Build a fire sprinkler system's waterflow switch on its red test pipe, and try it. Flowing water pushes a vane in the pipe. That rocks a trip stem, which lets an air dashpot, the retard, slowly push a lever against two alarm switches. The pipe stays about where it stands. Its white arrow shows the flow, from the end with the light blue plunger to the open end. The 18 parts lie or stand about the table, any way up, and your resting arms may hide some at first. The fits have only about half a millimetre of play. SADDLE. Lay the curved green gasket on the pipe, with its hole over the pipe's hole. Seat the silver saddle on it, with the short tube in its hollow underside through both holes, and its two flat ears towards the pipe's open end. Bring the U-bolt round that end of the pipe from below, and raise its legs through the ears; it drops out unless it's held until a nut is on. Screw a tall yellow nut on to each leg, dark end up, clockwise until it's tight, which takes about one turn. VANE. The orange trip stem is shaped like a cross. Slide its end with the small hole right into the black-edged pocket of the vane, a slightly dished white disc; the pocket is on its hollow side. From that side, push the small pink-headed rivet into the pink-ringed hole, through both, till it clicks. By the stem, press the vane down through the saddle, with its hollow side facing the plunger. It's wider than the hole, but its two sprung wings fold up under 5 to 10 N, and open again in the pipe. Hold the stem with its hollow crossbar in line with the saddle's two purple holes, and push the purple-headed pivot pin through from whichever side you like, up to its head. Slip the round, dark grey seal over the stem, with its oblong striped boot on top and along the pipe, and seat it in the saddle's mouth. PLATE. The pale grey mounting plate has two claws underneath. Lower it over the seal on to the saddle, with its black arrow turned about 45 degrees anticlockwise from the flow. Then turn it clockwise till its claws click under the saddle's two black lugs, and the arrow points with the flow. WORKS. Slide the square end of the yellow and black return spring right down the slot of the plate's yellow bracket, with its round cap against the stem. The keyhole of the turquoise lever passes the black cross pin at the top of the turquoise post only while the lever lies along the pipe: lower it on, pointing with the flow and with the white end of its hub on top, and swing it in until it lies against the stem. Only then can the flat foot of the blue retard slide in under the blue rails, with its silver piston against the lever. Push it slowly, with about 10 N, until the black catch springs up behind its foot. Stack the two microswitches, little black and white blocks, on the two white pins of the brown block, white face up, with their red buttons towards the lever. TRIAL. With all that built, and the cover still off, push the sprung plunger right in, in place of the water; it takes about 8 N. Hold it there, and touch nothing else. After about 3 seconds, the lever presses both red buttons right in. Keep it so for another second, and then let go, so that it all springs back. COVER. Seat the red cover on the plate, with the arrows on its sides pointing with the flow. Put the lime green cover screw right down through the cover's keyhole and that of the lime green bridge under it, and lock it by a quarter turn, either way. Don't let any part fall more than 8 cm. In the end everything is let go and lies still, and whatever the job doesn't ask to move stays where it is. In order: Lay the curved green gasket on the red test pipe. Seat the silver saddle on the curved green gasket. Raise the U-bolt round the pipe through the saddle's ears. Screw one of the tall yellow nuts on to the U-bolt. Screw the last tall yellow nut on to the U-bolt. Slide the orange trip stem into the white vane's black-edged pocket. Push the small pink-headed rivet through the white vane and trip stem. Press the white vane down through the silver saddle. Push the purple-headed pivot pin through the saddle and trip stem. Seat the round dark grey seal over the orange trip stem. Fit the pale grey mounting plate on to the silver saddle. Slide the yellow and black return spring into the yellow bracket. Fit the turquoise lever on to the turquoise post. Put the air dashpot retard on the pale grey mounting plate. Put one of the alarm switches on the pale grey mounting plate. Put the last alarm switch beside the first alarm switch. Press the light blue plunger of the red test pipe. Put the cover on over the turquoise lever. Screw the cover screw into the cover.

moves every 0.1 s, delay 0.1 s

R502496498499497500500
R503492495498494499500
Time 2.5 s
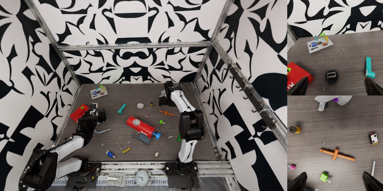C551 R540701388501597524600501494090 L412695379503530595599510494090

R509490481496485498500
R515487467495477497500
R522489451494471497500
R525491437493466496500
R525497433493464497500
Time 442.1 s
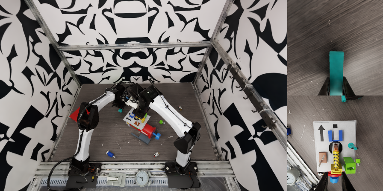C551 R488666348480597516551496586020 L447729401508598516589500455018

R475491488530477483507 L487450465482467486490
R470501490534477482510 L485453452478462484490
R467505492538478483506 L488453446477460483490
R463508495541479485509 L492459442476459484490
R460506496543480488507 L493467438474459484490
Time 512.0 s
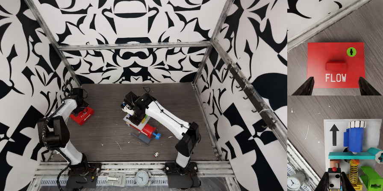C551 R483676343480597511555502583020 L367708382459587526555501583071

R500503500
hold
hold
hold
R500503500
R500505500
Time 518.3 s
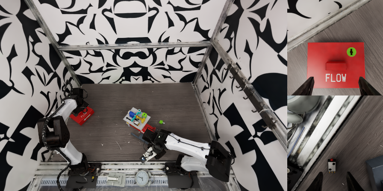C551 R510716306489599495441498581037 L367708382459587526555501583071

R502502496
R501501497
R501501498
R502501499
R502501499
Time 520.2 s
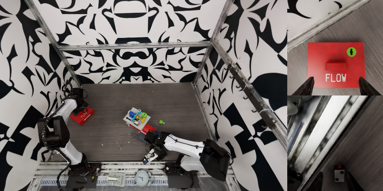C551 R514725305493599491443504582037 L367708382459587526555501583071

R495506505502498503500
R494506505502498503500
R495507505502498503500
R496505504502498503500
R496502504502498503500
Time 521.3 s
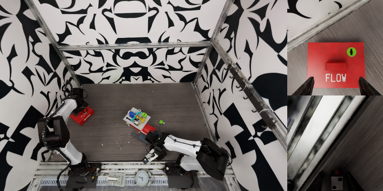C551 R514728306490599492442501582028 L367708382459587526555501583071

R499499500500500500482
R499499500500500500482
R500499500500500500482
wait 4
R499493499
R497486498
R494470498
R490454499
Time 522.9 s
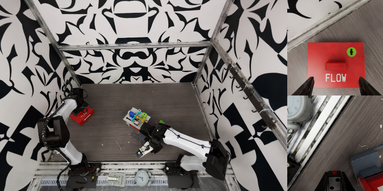C551 R503702311484599495443495582019 L367708382459587526555501583071

R487442522496533494490
R485447529497541495490
R484451534497547495490
R485458537497550496490
R485462539497552497490
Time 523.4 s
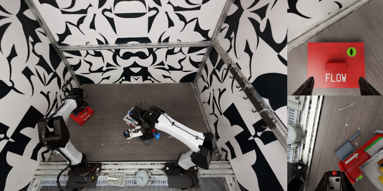C551 R492679322483598498479498598019 L367708382459587526555501583071

R486470541497553498490
R486474542498553500490
R488483539498548500490
R490489536499543501490
R496501528499530500490
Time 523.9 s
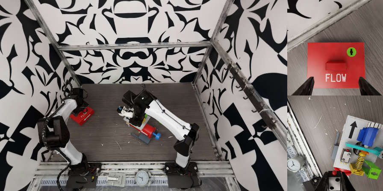C551 R483668337481598505536502593019 L367708382459587526555501583071

R499510523500519499490
R501514515500511496490
R500516510499506494490
R500513508500504494490
R501508506501503496490
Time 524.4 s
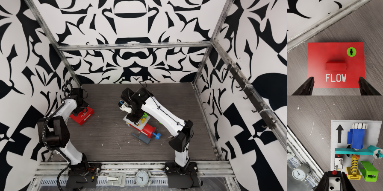C551 R482671342484599504553505585019 L367708382459587526555501583071

R502502505502503497490
R503499505502503498490
R503499505502503498490
R502499505503503498490
R501499505503502499490
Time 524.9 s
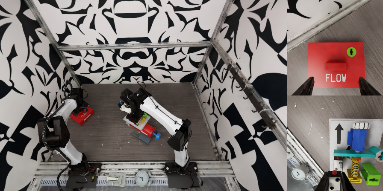C551 R482672342487599503554504584019 L367708382459587526555501583071

R501499504
R500499503
R499499502
R498499501
R498499501
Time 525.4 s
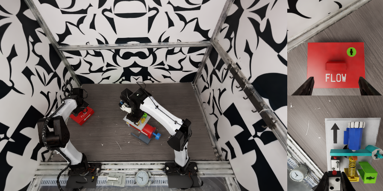C551 R482672343488599505555502583019 L367708382459587526555501583071

R498499501
hold
hold
hold
hold
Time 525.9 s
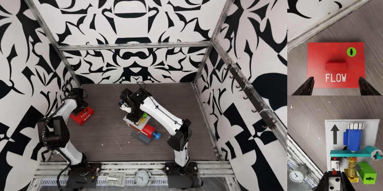C551 R482672343488599506555502583019 L367708382459587526555501583071

R500501500
R501503501
R502504500
R502506499
R503507498
R504505498
R504503498
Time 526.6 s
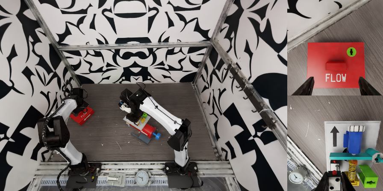C551 R481674344488599506555502583020 L367708382459587526555501583071

R504503498
R504503498
R504502498
R505500498
R505500497
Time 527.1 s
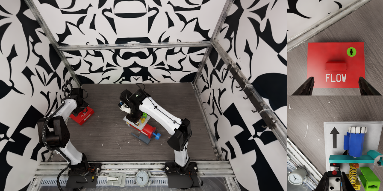C551 R481675344488599506555502583020 L367708382459587526555501583071

R505499497
R506499497
R505497497
R504497498
R502498499
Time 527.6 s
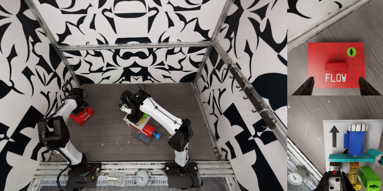C551 R482676344488599506555502583020 L367708382459587526555501583071

R502499499
R502500499
hold
hold
hold
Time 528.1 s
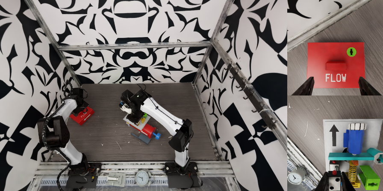C551 R482675344488599506555502583020 L367708382459587526555501583071

hold
R500501499
R499501498
R499502498
R499502498
R498502499
R497501500
R497502500
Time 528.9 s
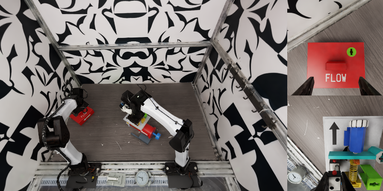C551 R483676343488599506555502584020 L367708382459587526555501583071

R497503501
R497504501
R497505500
R497506500
R497506500
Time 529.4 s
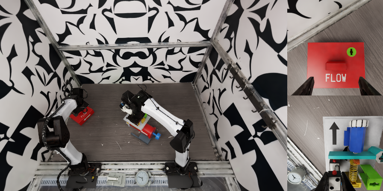C551 R483676343487599506555502584020 L367708382459587526555501583071

R497506501
R497506500
R496506500
R496506500
R497506501
R497506501
R497506501
R497506501
R498506502
R498506502
R498505502
R500503501
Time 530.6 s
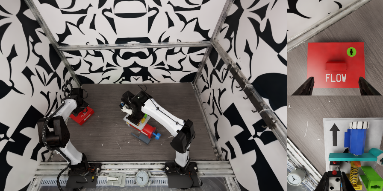C551 R482677343487599506555502584020 L367708382459587526555501583071

R501497500
R501494499
R500494499
R501495499
R501496499
R501497499
R501498499
R501498499
R501498499
R500497499
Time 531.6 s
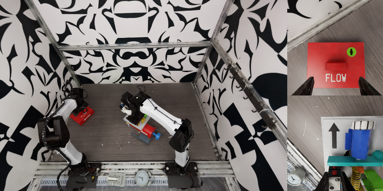C551 R482679344489599505555502583020 L367708382459587526555501583071

R500497500
R500497500
R501497500
R500498500
hold
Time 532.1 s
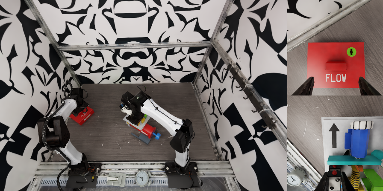C551 R482679344488599506555502583020 L367708382459587526555501583071

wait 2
R500501500
R500503500
R500504500
R500504500
R500504500
R500503500
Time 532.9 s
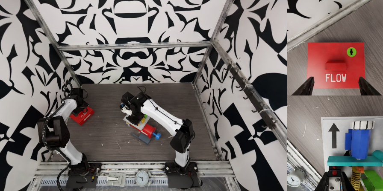C551 R482679343488599506555502583020 L367708382459587526555501583071

R500502500
hold
hold
hold
R500501500500500500514
R500501500500500500509
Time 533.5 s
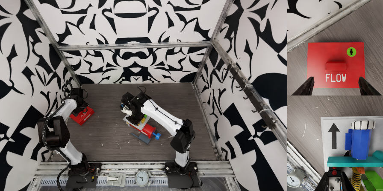C551 R482680343488599506555502583020 L367708382459587526555501583071

R500501500500500500507
hold
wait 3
R500494499
R501488499
R503476500500501500500
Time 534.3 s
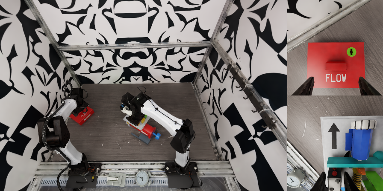C551 R483680343488599506555502583028 L367708382459587526555501583071

R505466501500502501500
R520466497501506502500
R536474492500509502500
R548487487500512502490
R550490484502512505490
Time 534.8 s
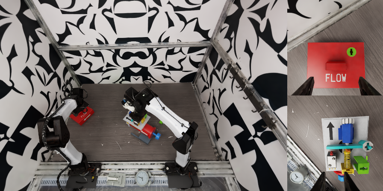C551 R488668343483598511559502580026 L367708382459587526555501583071

R546495483504512506494
R525498492503508505500
R520505495503508506492
R520513496503508506493
R530519491503510507500
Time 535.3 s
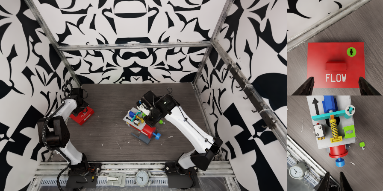C551 R505666336480596517569502572013 L367708382459587526555501583071

R519508494504507507500
R515508495505507509500
R514516495505507509500
R521527491503508508500
R514516495503506507500
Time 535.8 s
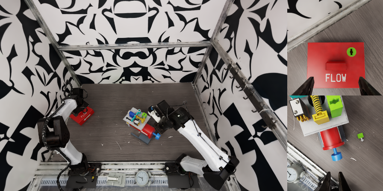C551 R518674330476594524577503564011 L367708382459587526555501583071

R509515497504506508489
R508522498505506508489
R514532494504507508500
R508520497504505507500
R503519501505505508500
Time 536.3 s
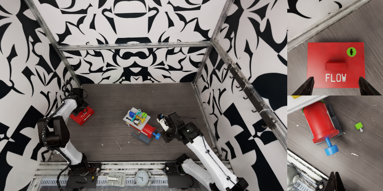C551 R527685325473591531583505555000 L367708382459587526555501583071

R500525502505505508500
R502536500504506508500
R501524501503505507500
R495517506505504507500
R490514509504503507500
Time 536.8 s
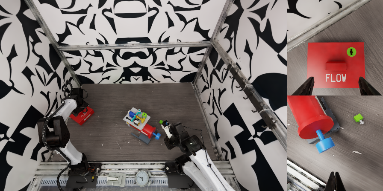C551 R531697322470588538587508549000 L367708382459587526555501583071

R490518508503504506500
R491513507504504506500
R491508508504503505500
R493506509504503504500
R495502509503503503500
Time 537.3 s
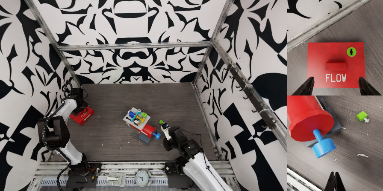C551 R529705322467585540588512546000 L367708382459587526555501583071

R495502508503502502500
R494502508503502502500
R493504507503502502500
R493505507503502502500
R494502508503502502500
